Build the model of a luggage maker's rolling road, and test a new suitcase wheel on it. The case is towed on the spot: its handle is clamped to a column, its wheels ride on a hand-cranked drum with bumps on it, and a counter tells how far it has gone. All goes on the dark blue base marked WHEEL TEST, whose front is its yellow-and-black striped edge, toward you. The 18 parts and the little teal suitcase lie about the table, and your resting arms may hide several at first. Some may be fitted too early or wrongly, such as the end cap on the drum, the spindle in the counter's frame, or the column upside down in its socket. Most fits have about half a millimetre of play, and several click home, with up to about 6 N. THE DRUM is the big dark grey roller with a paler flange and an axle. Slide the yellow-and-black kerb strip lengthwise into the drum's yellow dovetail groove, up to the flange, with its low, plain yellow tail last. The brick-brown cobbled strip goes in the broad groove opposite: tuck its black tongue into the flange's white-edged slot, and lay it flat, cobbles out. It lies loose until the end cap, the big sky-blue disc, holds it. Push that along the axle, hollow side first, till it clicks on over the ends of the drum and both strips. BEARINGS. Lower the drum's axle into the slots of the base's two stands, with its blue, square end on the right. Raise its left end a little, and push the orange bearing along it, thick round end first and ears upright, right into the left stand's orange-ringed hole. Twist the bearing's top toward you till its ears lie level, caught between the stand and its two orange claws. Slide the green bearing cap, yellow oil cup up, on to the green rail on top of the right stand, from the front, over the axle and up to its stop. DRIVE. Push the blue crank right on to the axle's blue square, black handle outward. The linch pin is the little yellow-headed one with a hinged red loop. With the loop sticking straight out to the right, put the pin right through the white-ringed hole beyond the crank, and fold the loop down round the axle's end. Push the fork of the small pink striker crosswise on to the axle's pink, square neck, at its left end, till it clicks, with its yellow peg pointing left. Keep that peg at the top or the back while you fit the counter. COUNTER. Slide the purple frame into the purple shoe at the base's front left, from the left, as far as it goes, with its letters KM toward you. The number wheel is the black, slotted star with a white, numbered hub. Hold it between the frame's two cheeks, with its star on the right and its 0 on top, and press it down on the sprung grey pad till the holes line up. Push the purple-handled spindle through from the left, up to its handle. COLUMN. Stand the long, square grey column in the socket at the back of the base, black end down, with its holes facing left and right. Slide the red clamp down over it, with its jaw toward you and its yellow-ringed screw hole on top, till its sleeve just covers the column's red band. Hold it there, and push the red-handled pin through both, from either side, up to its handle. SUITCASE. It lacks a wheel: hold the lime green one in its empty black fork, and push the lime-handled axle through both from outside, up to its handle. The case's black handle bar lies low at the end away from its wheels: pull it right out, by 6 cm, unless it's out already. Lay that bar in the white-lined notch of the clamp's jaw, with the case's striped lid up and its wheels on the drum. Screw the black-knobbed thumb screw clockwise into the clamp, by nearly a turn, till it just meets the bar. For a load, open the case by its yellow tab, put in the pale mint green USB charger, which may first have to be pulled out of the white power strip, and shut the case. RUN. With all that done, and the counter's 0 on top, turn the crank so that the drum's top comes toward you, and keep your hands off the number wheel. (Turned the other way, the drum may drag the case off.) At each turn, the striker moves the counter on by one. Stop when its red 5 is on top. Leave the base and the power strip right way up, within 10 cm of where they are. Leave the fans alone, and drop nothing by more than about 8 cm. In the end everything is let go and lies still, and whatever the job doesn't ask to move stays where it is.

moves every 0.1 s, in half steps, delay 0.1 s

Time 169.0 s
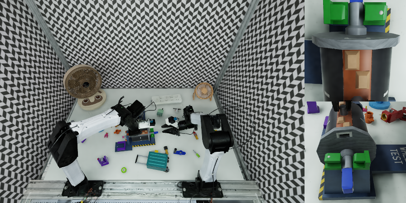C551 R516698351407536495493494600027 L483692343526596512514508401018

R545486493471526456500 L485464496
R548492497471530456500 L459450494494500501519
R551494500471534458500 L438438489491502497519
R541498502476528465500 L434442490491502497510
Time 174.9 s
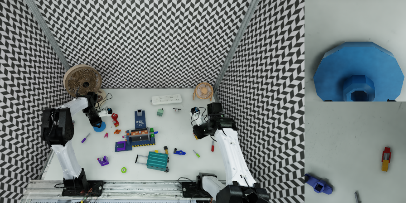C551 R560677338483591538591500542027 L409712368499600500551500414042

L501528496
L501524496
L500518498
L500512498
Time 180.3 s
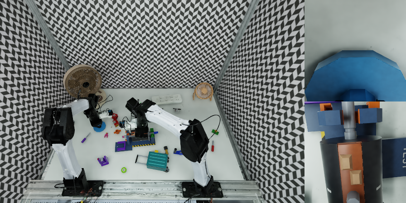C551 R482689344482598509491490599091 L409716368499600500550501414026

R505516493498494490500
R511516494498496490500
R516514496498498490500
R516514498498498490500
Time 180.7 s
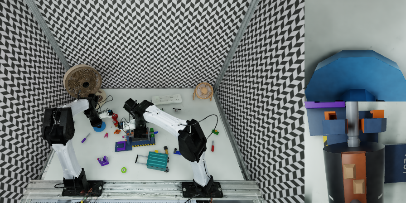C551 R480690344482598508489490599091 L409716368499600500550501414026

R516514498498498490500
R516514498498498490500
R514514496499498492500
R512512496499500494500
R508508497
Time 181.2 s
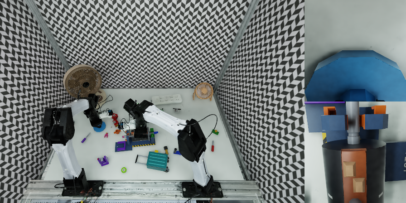C551 R481690344484598509488490599091 L409716368499600500550501414026

R508508497
R505506495
R503506495
hold
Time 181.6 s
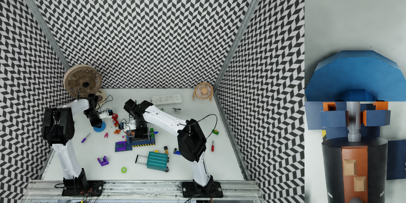C551 R482691344486599508488490599091 L409716368499600500550501414026

hold
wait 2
R496518503
R494536503
R494532503
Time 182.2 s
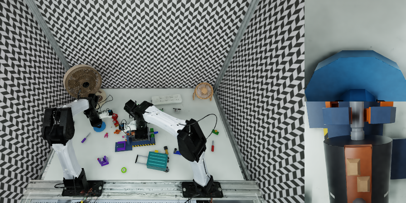C551 R482693343487599507488491599091 L409716368500600500550501414026

R487532508
R484528513
R483530511
R485530510
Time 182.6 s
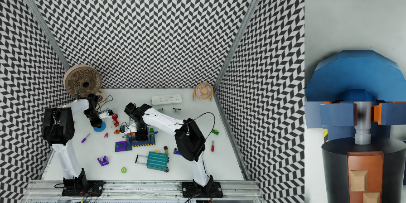C551 R482698343488599507488492599091 L409716368500600500550501414026

R485526510
R485520510
R487518510
R489518508
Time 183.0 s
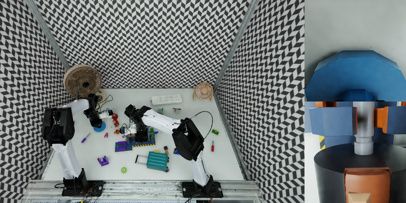C551 R482702343488599507487492599091 L409716368500600500550501414026

R489518508
R491516507
R491510507
R491506505
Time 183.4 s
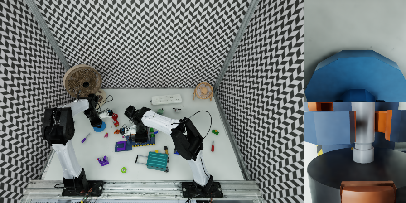C551 R481704344487599507487491599091 L409716368500600500550501414026

R493502505
R493502505
R495502505
R496502503
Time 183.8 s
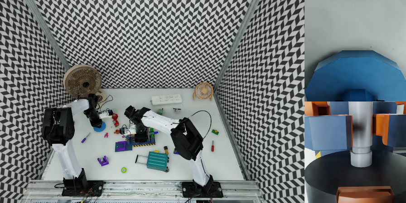C551 R481705344487599508487491599091 L409716368500600500550501414026

hold
hold
hold
hold
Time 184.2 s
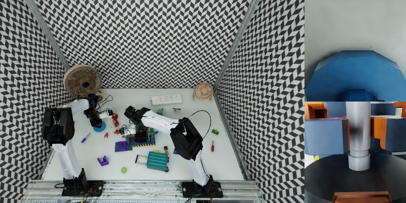C551 R480705344486599508487490599091 L409716368500600500550501414026

R500498500500500500465
R500498500498500500465
R500498500498500500482
R500500500498500500486
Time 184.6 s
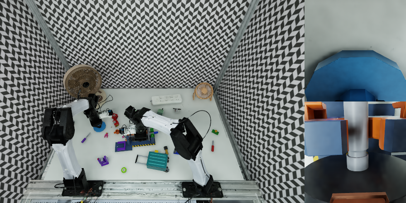C551 R480705344486599508488490599072 L409716368500600500550501414026

R500498500498500500486
R500498500498500500486
R500498502498500502490
R501496504501502506490
R501494504499502508490
R500492502499502508490
R500490500499500508490
R500488500499500508490
R500488498499500508490
R500488498499500508490
R500488500499500508490
R500488500499500508490
R500488498499500508490
R500488498499500508490
R500490498
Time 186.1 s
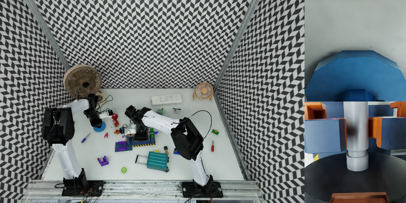C551 R480705345484598508488490599072 L409716368500600500550501414026

R500492498
R500494498
R500494498
R500494498
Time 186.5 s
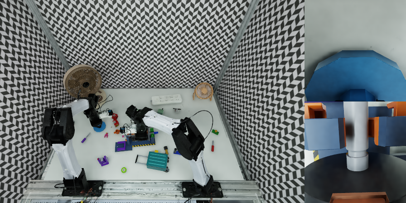C551 R480704345482598507489491599072 L409716368500600500550501414026

R500494498
R500494500
R500494500
R500496500
R500496500
R500494500
R500496502
R500496502
R500496502
R498496502
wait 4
R500496502
R500492500
R500488502
R500484502
R500482502502502502490
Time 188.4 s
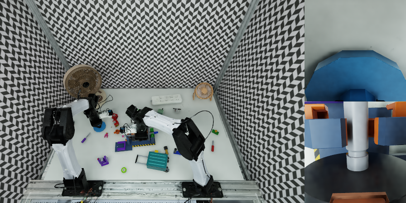C551 R480704344482598507488490599072 L409716368500600500550501414026

R500478502
R500476502
R500474502
R500472502
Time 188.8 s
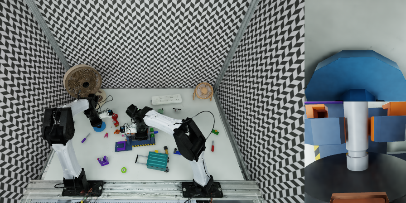C551 R480702345481598508489490599072 L409716368500600500550501414026

R500470502
R498472502
R498476502
R497476505
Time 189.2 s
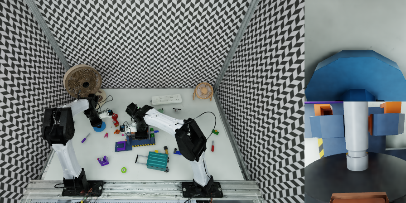C551 R481699344482598507489491599072 L409716368500600500550501414026

R497474505
R495474507503500504490
R495474507502500510490
R495474507502500514490
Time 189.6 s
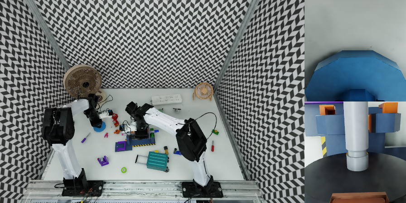C551 R481696344482598506489491599072 L409716368500600500550501414026

R493476507502500516490
R495480509503500518490
R495486509501500518490
R495492509500498516490
